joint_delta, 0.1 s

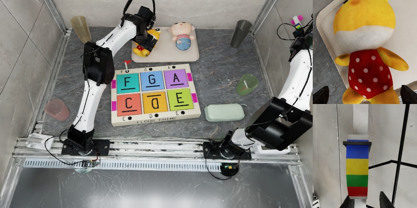R joints -32 76 79 -46 33 -55, 254 -573 309, 22 -79 -58, 3 -59 81, 33. L joints -26 141 131 -53 -11 7, 545 83 96, 47 -2 -88, -44 -88 -21, 91. Camera -197 -1 840, 45 1 -89, 2 -100 1

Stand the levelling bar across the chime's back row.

R512470469560529482501 L500500500500500500501
